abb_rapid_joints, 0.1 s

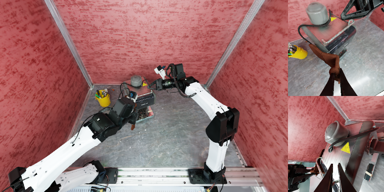R joints 22 116 111 -33 -52 18, 433 20 299, 16 90 -40, 60 -41 -69, 9. L joints -43 66 67 -44 -18 -12, 273 116 281, 72 -25 -64, -37 -93 -6, 9. Camera -53 59 798, 64 0 -77, 0 -100 1
T_ROB_R: MoveAbsJ [22.4,115.6,111.0,-33.0,-51.6,18.3], vmax, fine, tool0;
T_ROB_R: g_MoveTo 9.2;
T_ROB_L: MoveAbsJ [-43.0,65.6,67.3,-43.8,-18.1,-12.3], vmax, fine, tool0;
T_ROB_L: g_MoveTo 9.2;

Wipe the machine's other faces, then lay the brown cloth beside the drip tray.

T_ROB_R: MoveAbsJ [18.7,113.5,111.9,-31.8,-49.5,20.0], vmax, fine, tool0;
T_ROB_R: g_MoveTo 15.0;
T_ROB_L: MoveAbsJ [-36.6,61.4,66.0,-53.8,-6.4,-4.4], vmax, fine, tool0;
T_ROB_L: g_MoveTo 0.0;
